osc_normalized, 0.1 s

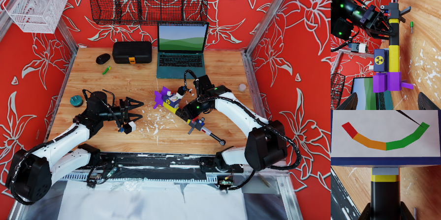R 215 -120 111, 2 53 -85, 69 -62 -37, 33. L 202 84 167, 26 -93 -25, -34 16 -93, 77. Camera -154 -33 869, 46 0 -89, 2 -100 1

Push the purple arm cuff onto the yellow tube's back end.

[0.003, 0.007, -0.012, -0.031, 0.026, -0.089, 0.57, 0.000, 0.000, 0.000, 0.000, 0.000, 0.000, -0.59]
